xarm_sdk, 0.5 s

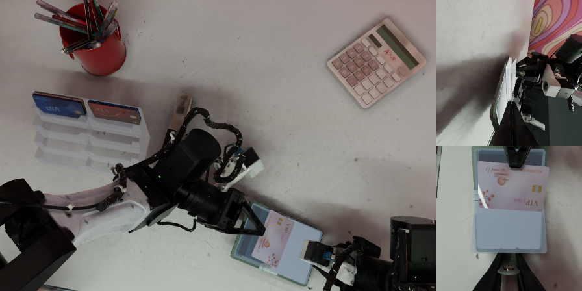R 177 -171 15, 10 63 -77, 98 -18 -2, 21. L 208 -52 56, -26 -88 -40, -6 -40 91, 0. Camera 158 -5 817, 23 6 -97, 18 -98 -1
right.set_servo_cartesian([176.8, -171.2, 15.0, -178.8, -39.3, 78.8])
right.set_gripper_position(194)
left.set_servo_cartesian([208.2, -52.0, 56.2, 113.9, 3.0, -15.0])
left.set_gripper_position(1)

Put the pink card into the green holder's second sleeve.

right.set_servo_cartesian([176.8, -171.1, 15.1, -178.8, -39.4, 78.9])
right.set_gripper_position(0)
left.set_servo_cartesian([208.0, -55.1, 64.1, 112.7, 2.4, -15.9])
left.set_gripper_position(0)
